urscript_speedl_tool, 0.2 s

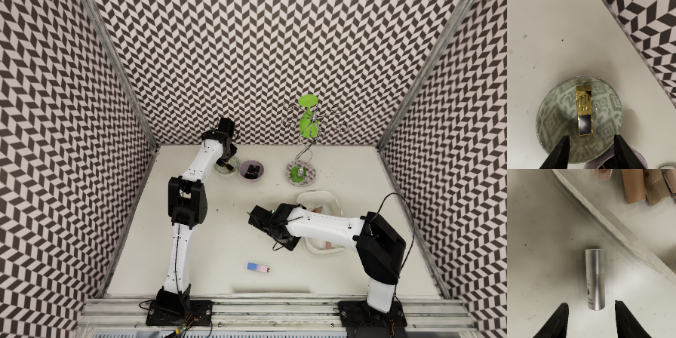R 118 818 347, 23 93 29, 79 0 -62, 46. L -126 764 682, -6 88 47, 66 -32 68, 39. Camera 877, 0 78 63, 100 0 0

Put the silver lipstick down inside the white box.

speedl(in_tool([0.000, 0.000, 0.000, 0.00, 0.00, 0.00]), a=5) # right
rq_move(131) # right
speedl(in_tool([0.001, -0.001, -0.002, 0.00, 0.00, 0.00]), a=5) # left
rq_move(147) # left
